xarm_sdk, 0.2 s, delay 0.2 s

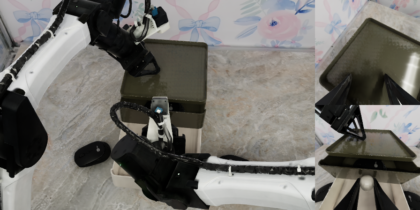R 296 24 178, 94 1 -35, 2 -100 2, 29. L 456 60 223, 29 -57 -77, -88 -47 1, 70. Camera -111 11 778, 61 3 -79, 4 -100 -1
right.set_servo_cartesian([295.7, 24.0, 177.8, 176.4, -69.7, 4.6])
right.set_gripper_position(269)
left.set_servo_cartesian([456.1, 59.6, 222.7, 179.0, -39.5, -61.3])
left.set_gripper_position(643)

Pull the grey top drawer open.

right.set_servo_cartesian([224.5, 22.8, 177.9, 176.6, -69.2, 5.2])
right.set_gripper_position(213)
left.set_servo_cartesian([454.4, 60.3, 219.8, 177.9, -38.3, -60.6])
left.set_gripper_position(645)
